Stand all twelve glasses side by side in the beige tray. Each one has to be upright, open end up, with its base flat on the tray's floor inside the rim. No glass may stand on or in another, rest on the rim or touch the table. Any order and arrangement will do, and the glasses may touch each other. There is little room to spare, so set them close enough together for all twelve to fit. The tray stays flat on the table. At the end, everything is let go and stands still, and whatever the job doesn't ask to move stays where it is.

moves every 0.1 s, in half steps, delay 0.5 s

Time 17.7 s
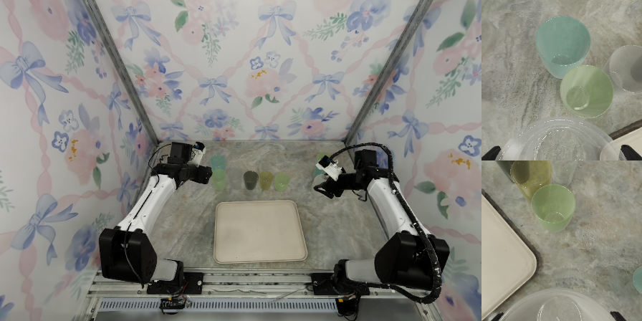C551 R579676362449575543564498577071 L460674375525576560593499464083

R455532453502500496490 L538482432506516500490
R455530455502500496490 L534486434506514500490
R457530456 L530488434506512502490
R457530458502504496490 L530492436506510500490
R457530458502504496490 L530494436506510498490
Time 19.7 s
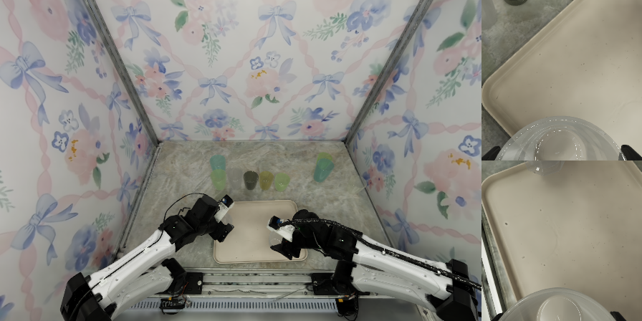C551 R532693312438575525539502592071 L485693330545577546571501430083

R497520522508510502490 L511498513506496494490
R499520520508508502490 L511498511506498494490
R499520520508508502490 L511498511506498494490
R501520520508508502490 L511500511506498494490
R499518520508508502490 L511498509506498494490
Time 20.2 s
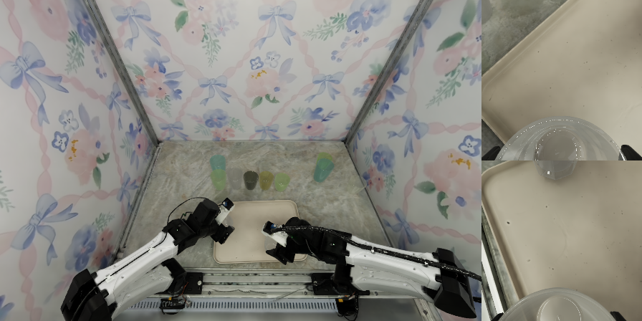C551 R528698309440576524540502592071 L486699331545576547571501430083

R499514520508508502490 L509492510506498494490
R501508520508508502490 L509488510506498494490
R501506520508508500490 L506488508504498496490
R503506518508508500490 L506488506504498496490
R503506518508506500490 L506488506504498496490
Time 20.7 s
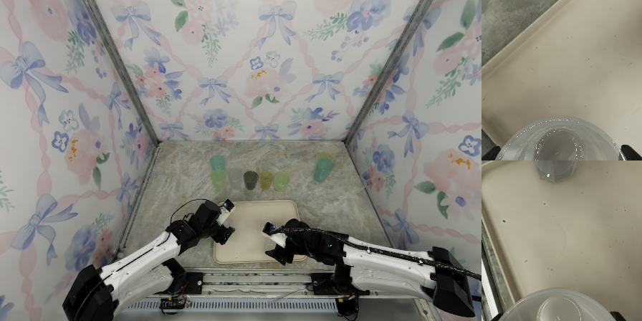C551 R528702310440576525541503591071 L486702331545576546571501430083

R503506516508506500490 L506488506504498496490
R503504512506504500490 L504490506504498496490
R500500508 L504490506504498496490
R500500504 L504490506
L502492504
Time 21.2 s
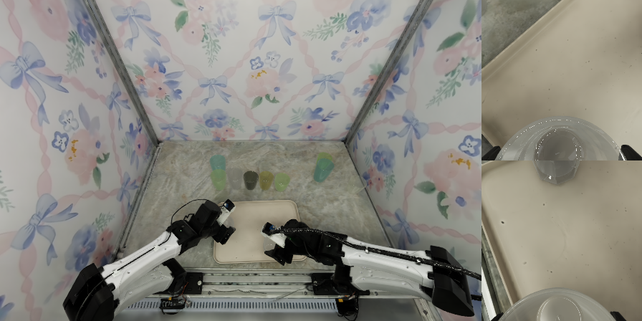C551 R527702310440576525542503591071 L486702331545576547571501430083

L502494502
L500494502
L500496502
L500496502
L502496500
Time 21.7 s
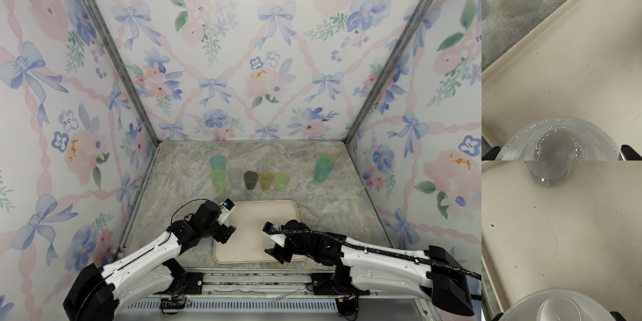C551 R527703312440575529544500590071 L487702332546575548572500431083

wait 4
R506510498498500496490 L500508500498500502490
R510520497495500490490 L500520500494498506490
R510520497496500492514 L500520500494498506514
R508514498496500494514 L498518498494500506510
R506482498498500500513 L498496498498500502509
R504458498500500502500 L498482496
R504420496 L496450496500500500500
R500386498502500506500 L496420494
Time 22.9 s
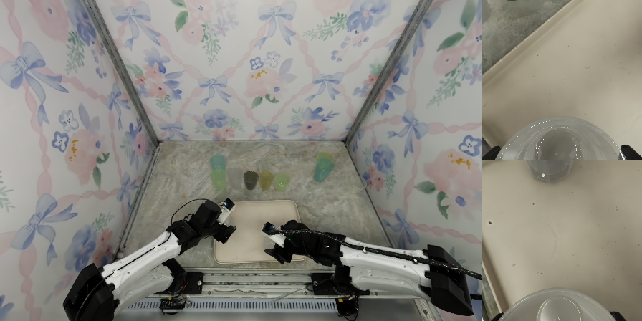C551 R528704312441576529544500590071 L487702332546575548572500431083

R505390514498500502500 L492422496
R519420525494502494500 L488442497488500509500
R531462546489504487500 L488476509481504515500
R531484552489502485500 L491492523477506519500
R527494558489500487500 L494502538477510521500
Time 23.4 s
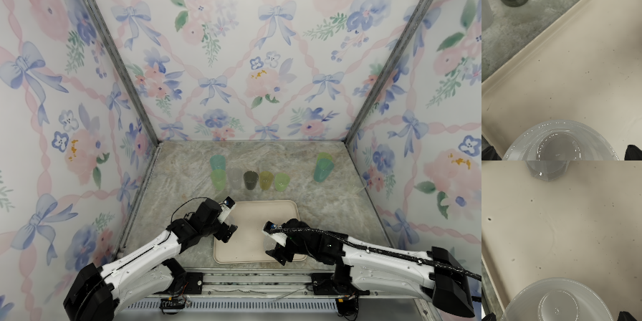C551 R529699312442576529544500590084 L488697333547573550572500431091

R523488559492498492500 L498504542481514519500
R518484563494496496508 L501504546483516517500
R516480565496496498508 L503508546485518515500
R514482565496496500500 L505510548485518515500
R512482565498496500500 L505512550485518515500
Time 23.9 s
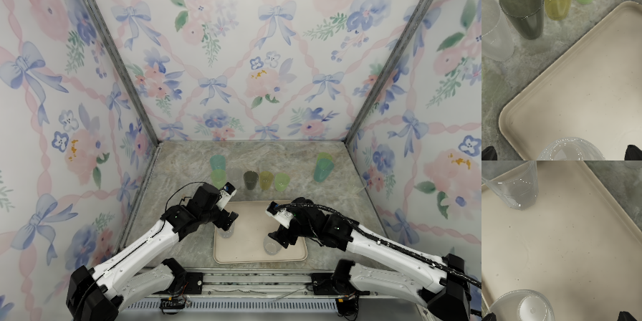C551 R532687324446578533551499586084 L488683339546574550573501432091

R512482567496498500500 L505512550485516515500
R510480570496498500500 L505514550485516515500
R512480571496500500500 L503514548483516515500
R514482569496500500500 L503516548481516513500
R514484569496500500500 L501518548481516513500
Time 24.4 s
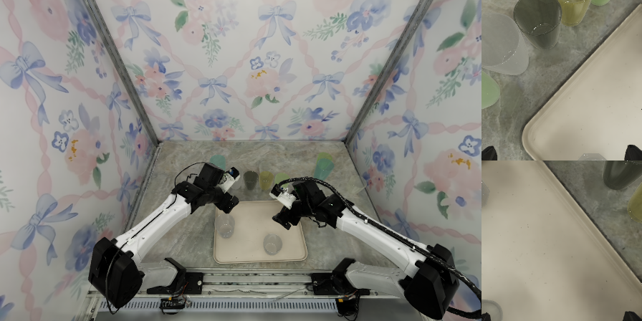C551 R539688340453581534557499582091 L489681353542580544570503429092

R514486569496500500500 L501520546481516513500
R514486569494500500500 L500522542479516515500
R514488565494502500500 L500524538479514515500
R506488542 L499526518481512511500
R504492532494498502500 L494534508479510511500
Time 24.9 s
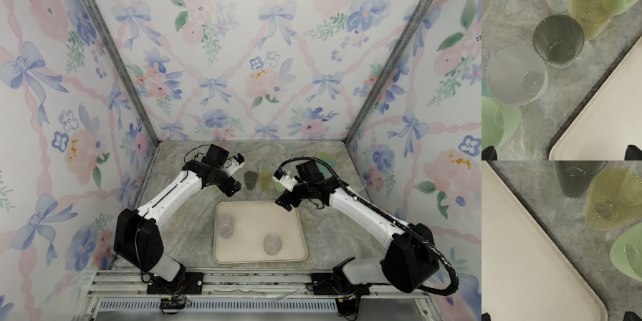C551 R544687357457583536561497579091 L491680368539583539565506425092

R502496526494498502500 L494536502479510509500
R502496530494500502500 L496534508481508509500
R502498526494500502500 L494534504480508507500
R499494516494498502500 L494532496482506507500
R497496510 L493532490484506507500
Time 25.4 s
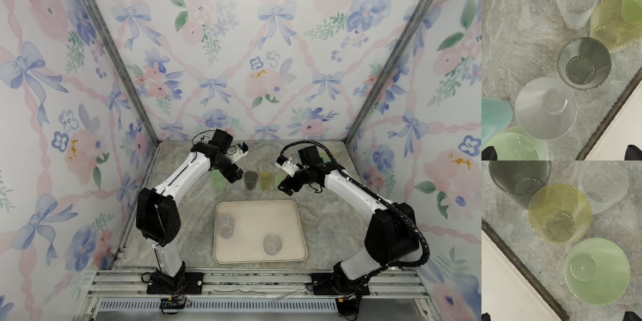C551 R548687373461584538565496576091 L493679381536587535561507421092

R496500504 L495534486484506507500
R496504504494498502500 L495536488484504507500
R494504506 L497538490484504507500
R494504508 L495538490484504507500
R495500510498498502500 L496538492486504507500
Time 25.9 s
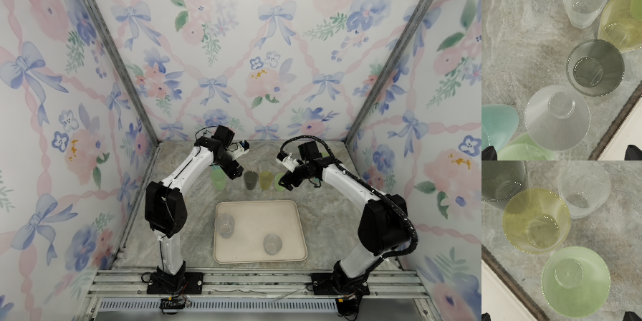C551 R550688379462584538566496575091 L493681386534588532558507419092

R493494510 L495532490486504507500
R492488508 L495528488486502505500
R492486508 L495526488488502505500
R492484506 L493524486488502505500
R492486506 L493524486488502505500
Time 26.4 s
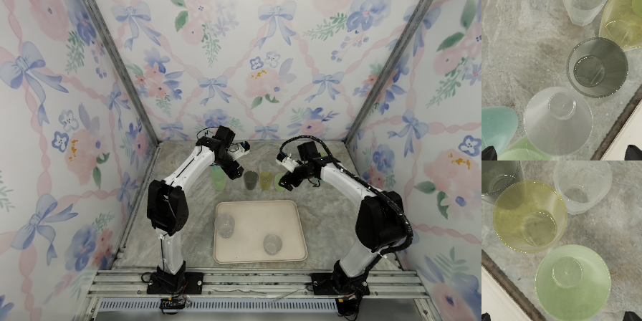C551 R551692380463586536566497575091 L493683387533589531557507418092

R492486506 L493526486488502505500
R494490502 L495524486488502505500
R496496496 L495520488490502505500
R498502492 L498510492494500502500
R498504492
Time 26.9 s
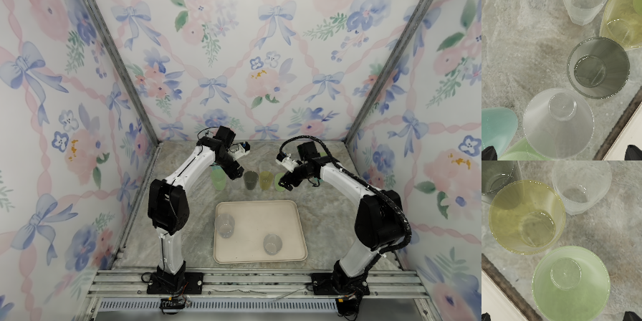C551 R551692381463586536566496575091 L493684387533589530557507418092

R498502494 L500494500
L500494502
L500496502
hold
hold
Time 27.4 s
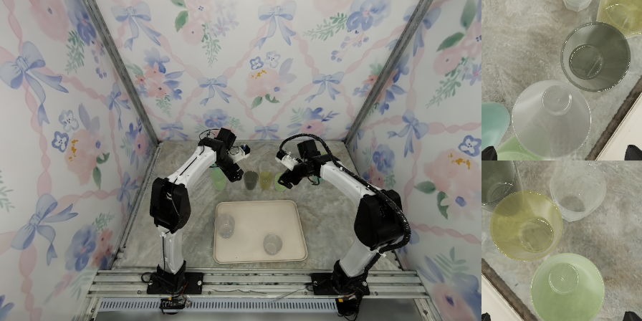C551 R550690382462585537565496576091 L493688385531592525556504417092

hold
R490506529510500503500 L509512521504500498500
R481512557520500507500 L516526541510500495500
R481510557520500507500 L516526541510500495500
R486528543510502503500 L514544533502500498500
R491544525500500500500 L509558519496500500500
R497566512490500497500 L505572510488500505500
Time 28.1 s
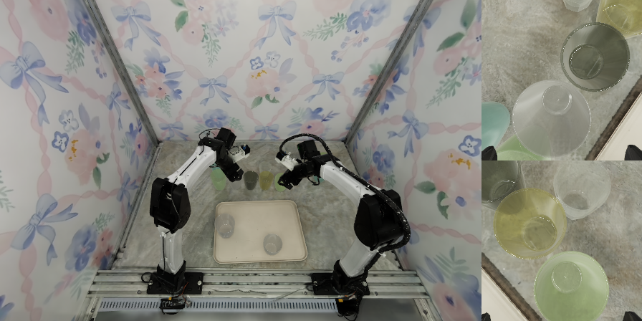C551 R550691381462585536565498576091 L493687385531592525556504417092

R500584502484500495500 L502582502482500505500
R500556500488502497500 L500562498486500505500
R500524502 L500536498492500502500
R498500504 L502510498
R498496504
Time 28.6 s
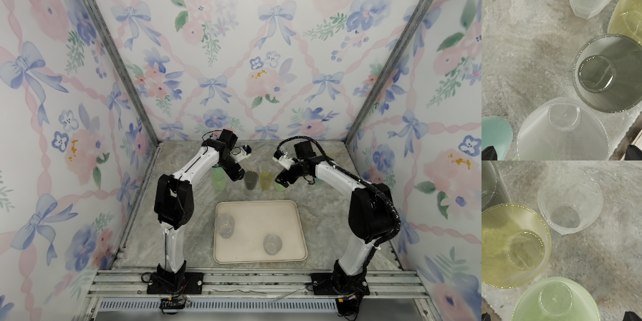C551 R548697387461584538565496576091 L495694390531591526556505417092

R498496504
R498496504
hold
L500504500
R502500500 L502504500
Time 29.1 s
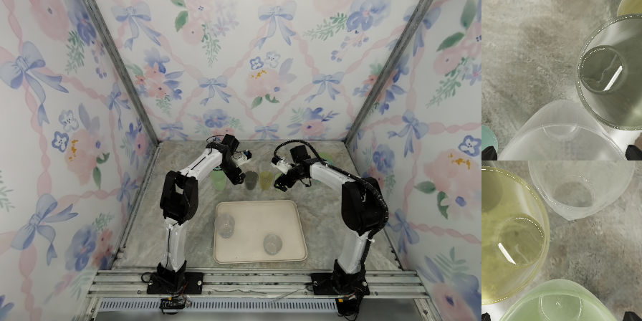C551 R548707387463588531565501576091 L495702390528594520556501417092

R502500498500500498474 L502504498500500500477
R502502498500500498474 L500504498498500500477
R502480498502500500460 L500490498498500500460
R504460498504500500460 L500476496500500500460
R504414496506500500460 L500446496500500500460
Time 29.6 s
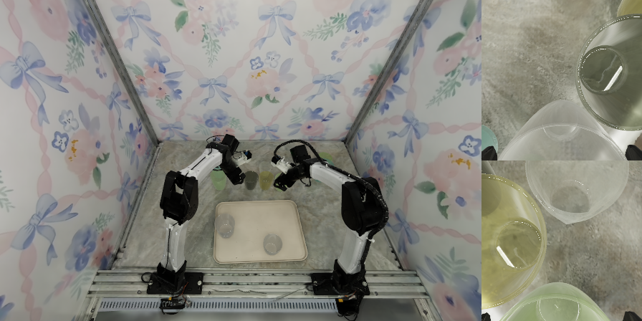C551 R548706388463587532565500576091 L495702390529594520556501417092

R504370496508500502460 L500416498500500500460
R504342498510500501490 L500386500
R505342490506500502490 L500380492
R506386466 L495398480492500502490
R509428447494502496490 L494418470486500505490
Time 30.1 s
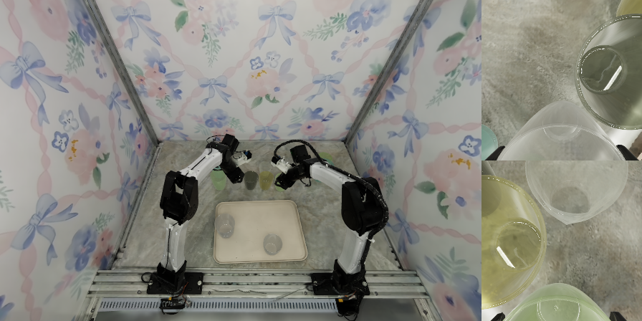C551 R548706387463587532565500576071 L494702390528594520556500417076

R513470421492506494490 L497434452488500505490
R513484413494508494490 L500442434490498503490
R510494429496508496490 L498464438490498503490
R510508435498508496490 L506472434498496500490
R512520437500510498490 L510478429504492500490
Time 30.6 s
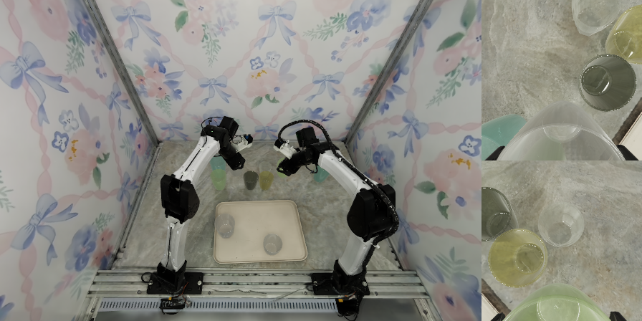C551 R547680389461584538566496575071 L496678394531591527556505418076

R514532425500512498490 L516490427506488498490
R508524425506512500490 L525490442514486495490
R506516434510512501490 L527500454518486493490
R506518438510514501490 L526508458516484493490
R508520439508514502490 L526508462516484493490
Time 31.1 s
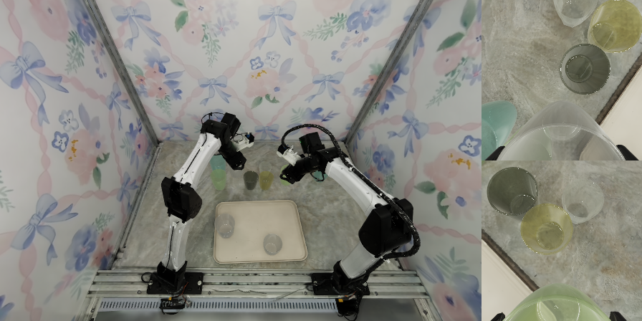C551 R549678375463585537568499573071 L496674385529594519557500418076

R508524439508516502490 L528506464518484493490
R508526439508516502490 L526506462516484493490
R508526439508516502490 L526508458516484493490
R511528441506516502490 L524510461516484491490
R511530443506516504490 L524514463514484491490
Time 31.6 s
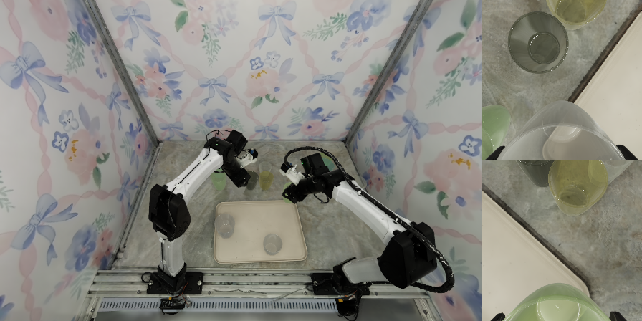C551 R550685358465586537572499569071 L500681369527594518560498420076

R510522465506514502490 L517500483514486493490
R508526473506512502490 L516502491514486493490
R505528482506512500490 L514504495514488493490
R505532480504510500490 L509508489512490495490
R503530490504508498490 L506508496510492495490
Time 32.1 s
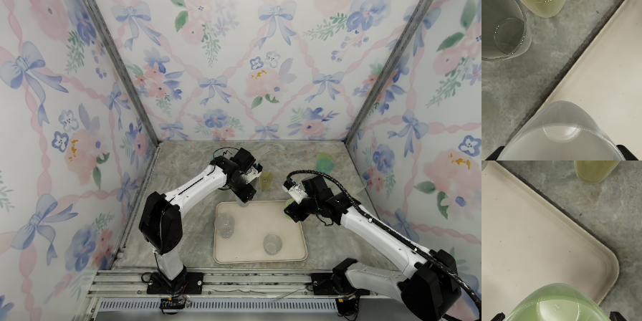C551 R551691343466585541576499565071 L505689358527594521564499423076

R504524504504506500490 L504502506510492495490
R503522510504504498490 L501500512510494495490
R502520508 L501498510508496498490
R502522508502504498490 L500502508506496498490
R504524508 L498506506504496500490
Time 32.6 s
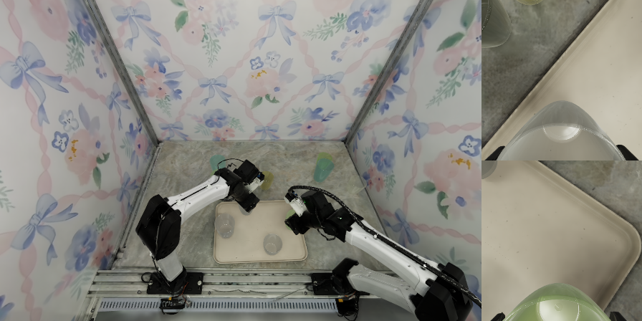C551 R552697334467585542579501562071 L508696352527594523567499426076

R504524508500504496490 L498510506
R504524506 L498514506
R502518506 L498512504
R504514506 L496510504
R504510506 L496506504
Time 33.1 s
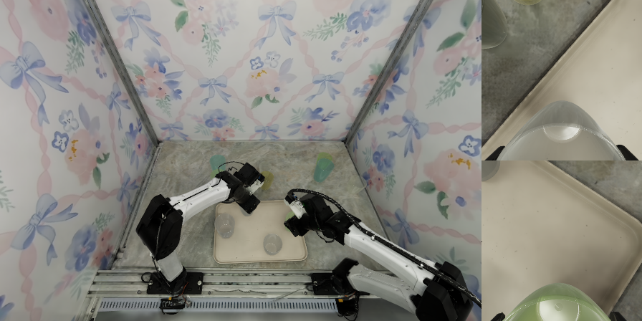C551 R552700334467584542579501561071 L509698353528593524568499427076

R504510506 L496504504
R506510504 L498504504
R506510504 L498504504
R504508504 L496504504
R502504504 L496504502
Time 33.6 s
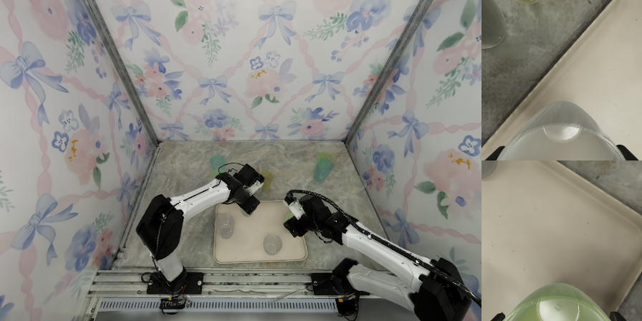C551 R552702334467585542580501560071 L509699353528593525569498427076

L496504502
hold
hold
hold
hold
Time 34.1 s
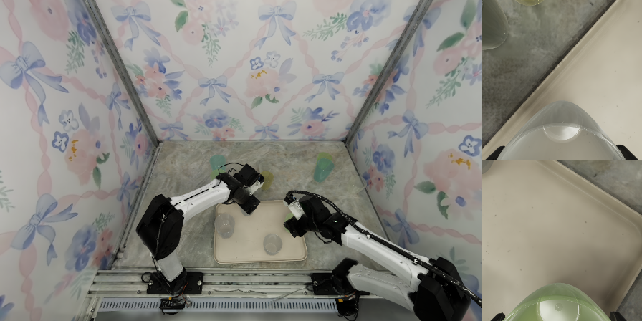C551 R552703335468585542580500560071 L509700353528593526569499428076

R502512496494498498490 L500510498496500502490
R506522494490498495490 L498520498494500504490
R506520494492498494514 L498518498494500504517
R504514494494498496514 L498510498496500502517
R502484496498498500513 L498502498498502502515
R504464496500498502500 L498492498
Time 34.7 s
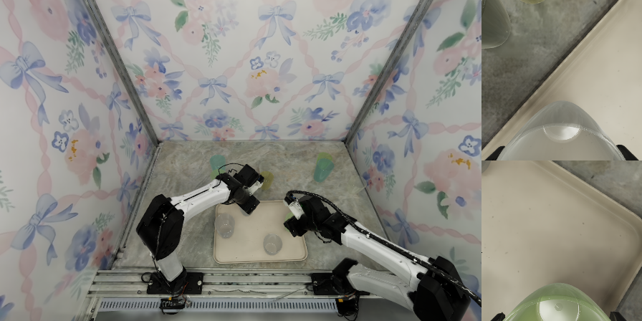C551 R552704335469585543581500559071 L508700353527593526570500428076

R504434496 L500480498
R502404498504498504500 L500472498
R502402498 L500464498500502498500
R524416501500504500500 L500446500
R544432501496510498500 L500434498504502496500
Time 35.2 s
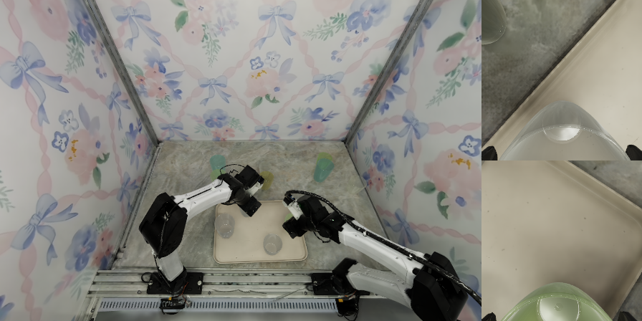C551 R553706335471587540581500559084 L508703353526594524570500428091

R565448512494518498500 L500416498504502496500
R571456518496520500500 L498406498504502496500
R573474522496520500500 L496406502504502496500
R572482524496518500500 L492414504504504496500
R570488530496518500508 L490432509500506496500
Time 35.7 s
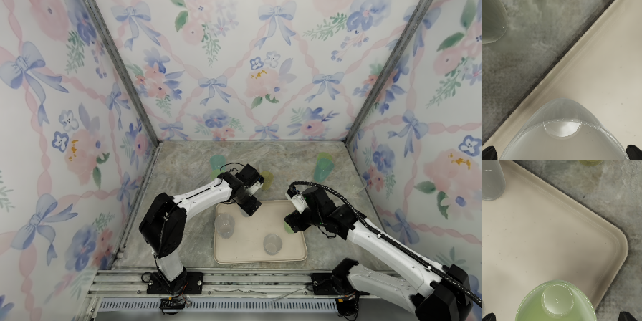C551 R554691337469584545582499558084 L508700353525594524570500428091

R568490534496518502508 L491446513498508496500
R566492538498518502505 L497454518500512496500
R566492540498518502500 L501466522500514496500
R565484544502518504500 L504480526500516496500
R565478550506518504500 L504486530502516494500
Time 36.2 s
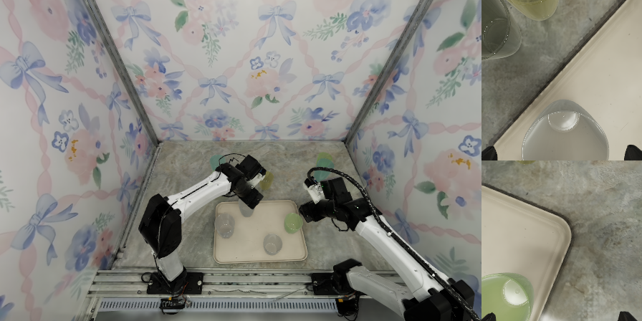C551 R570687343480585548592499540086 L509689356526593526570500428091

R565474552510520503500 L506486534504516494500
R567474552510520503500 L510486535506518492500
R569474554510520503500 L514486541507518490500
R571474554510520503500 L517488543507518490500
R571474556510522501500 L517490545509518487500
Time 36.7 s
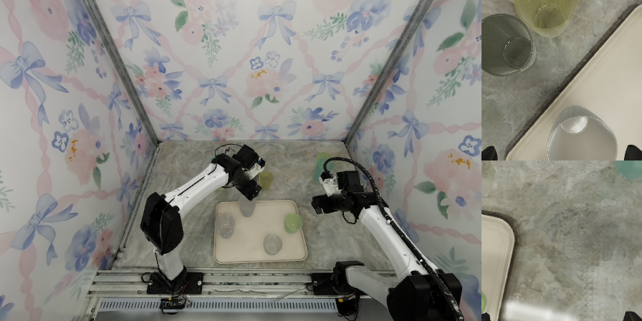C551 R586689349491588547598499521092 L508683362529592526567500426091

R571474556510522501500 L519490545509518487500
R575474556510524501500 L519490543509518487500
R581474553510526501500 L519488545511518487500
R583474553508528500500 L519490545511518487500
R583474553508528500500 L519492545511518487500
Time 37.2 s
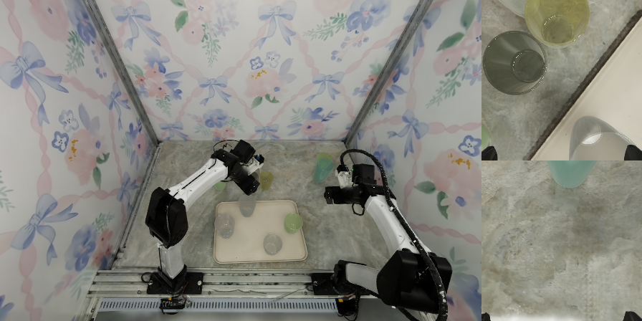C551 R602689358500587549600499502092 L508685369532591525563500422091

R585476553508530500500 L519494545511518487500
R583478547508530500500 L518494541509516487500
R564480534506522498500 L518488531509514487500
R554484531506520498500 L518486527509512489500
R550486527506518498500 L517486521507512490500
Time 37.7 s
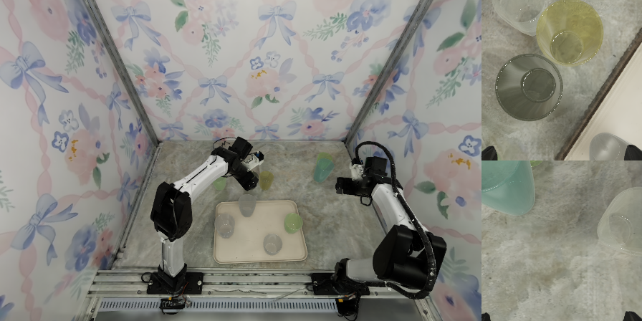C551 R617689367508586550599499486092 L509688376537589526557500418091

R550486527506518498500 L515488521507510490500
R548486525506516498500 L513490519505510490500
R537484520506512498500 L511486517506508492500
R529488518506510500500 L513486513506508492500
R525492517506508500500 L513488509506508494500
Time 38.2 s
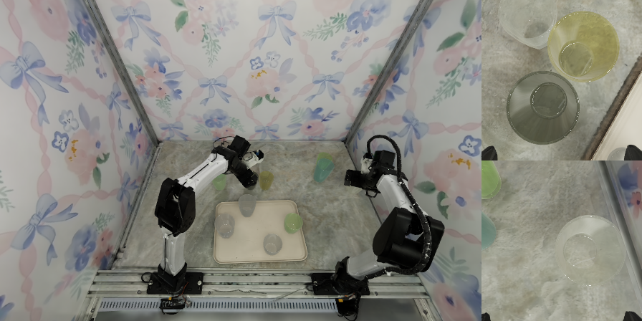C551 R629689373516586549596499471092 L510691382541587526553501415091

R523494519504506500500 L513488509506506494500
R523496519506506500500 L512490507504506494500
R523494519506506498500 L510494505504506496500
R521492517506506498500 L510496505504506496500
R519490513504504498500 L510496503502506496500
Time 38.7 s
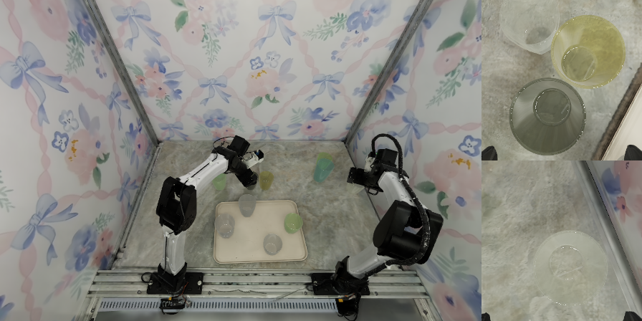C551 R634690376519585548593499464092 L510692384543587526551501414091

R515490509 L508496502502506496500
R514488507 L508498500500506498500
R514486507 L508496500502506498500
R512486507 L508496500502506496500
R512486507 L506494500
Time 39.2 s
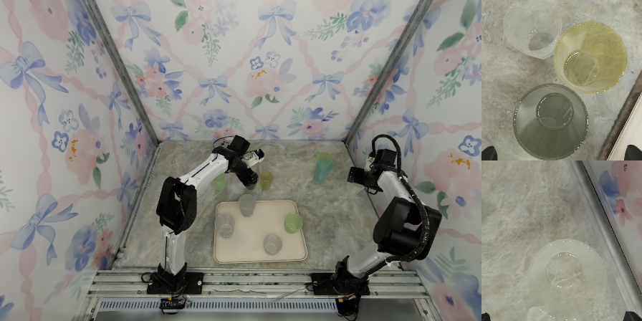C551 R635692378520585549593500462092 L511692385544586528551502414091

R510488507 L506494500
R506492504 L504496500
R502498500
R500500500
hold
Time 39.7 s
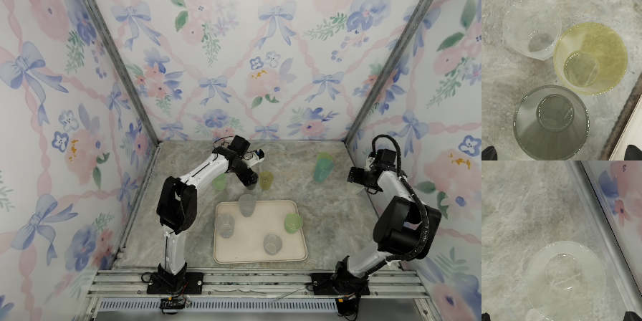C551 R636692378520585549592500462092 L511692385544585528550503413091

hold
hold
hold
R514502525508500498500 L512504525508498496500
R527504552518500493500 L527510551516498491500
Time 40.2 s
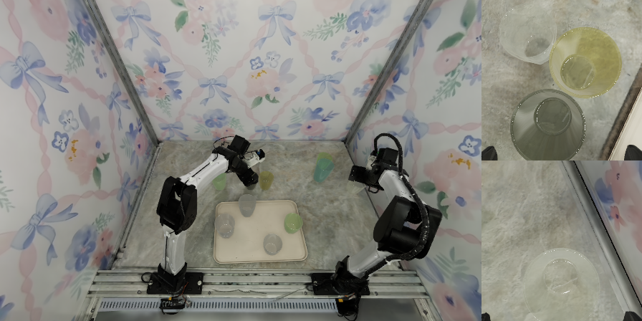C551 R637691379521584550592499461092 L512692385546585527548502412091

R527530551512500495500 L525536549510498495500
R520548537504500500500 L518556535502498500500
R509564516492500504500 L507564518494498504500
R500574504486500507500 L502566506490498507500
R498554500490500505500 L500548502492498506500
R498528502 L498528502494498504500
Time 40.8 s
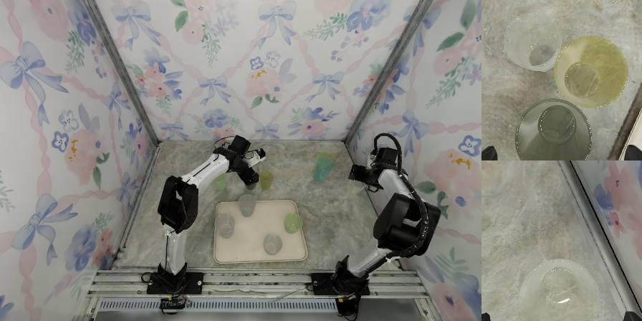C551 R639693382522583551592499461092 L514694388547583529548504412091

R498504504 L498508502
R498498504 L500498504
L500496504
L500498504
L500498504
